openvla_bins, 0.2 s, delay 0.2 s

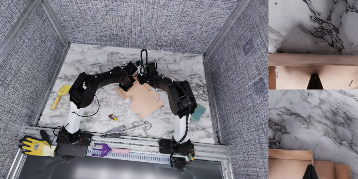R 35 -98 1029, -45 -18 87, 79 -54 30, 1. L -31 -20 1022, 20 28 94, 66 -74 8, 0. Camera 915, 2 -46 -89

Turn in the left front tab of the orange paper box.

128 128 128 128 127 128 0 128 128 128 129 127 128 0
